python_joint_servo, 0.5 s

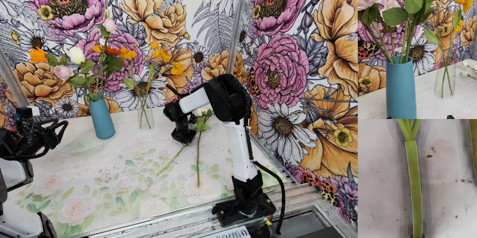R joints 24 115 74 -44 15 67, 365 -195 14, 19 -20 -96, -70 -71 1, 4. L joints 22 74 21 61 56 -8, 338 286 244, 82 -57 8, -57 -82 2, 45. Camera -284 7 633, 80 -20 -57, -25 -97 0
right.servo_j([0.413, 2.010, 1.299, -0.768, 0.261, 1.161])
right.gripper.move(0.004)
left.servo_j([0.379, 1.300, 0.370, 1.063, 0.986, -0.139])
left.gripper.move(0.045)

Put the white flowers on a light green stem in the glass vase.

right.servo_j([0.445, 1.899, 1.316, -0.950, 0.358, 1.300])
right.gripper.move(0.000)
